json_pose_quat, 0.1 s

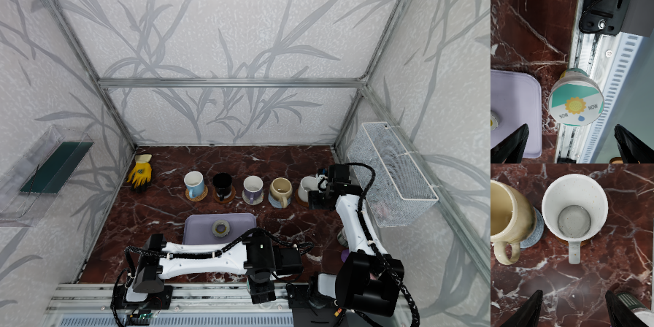R 300 -346 141, 40 0 -91, 0 -100 -1, 70. L 31 -98 138, 0 -3 -100, -99 -17 0, 93. Camera -117 -56 883, 64 0 -77, 0 -100 0
{"right": {"position": [0.300, -0.346, 0.141], "rotation": [0.003, -0.978, 0.001, -0.207], "gripper": 0.070}, "left": {"position": [0.031, -0.098, 0.138], "rotation": [0.011, 0.765, -0.644, 0.012], "gripper": 0.093}}

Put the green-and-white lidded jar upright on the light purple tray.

{"left": {"position": [0.027, -0.099, 0.125], "rotation": [-0.005, 0.766, -0.643, -0.001]}}
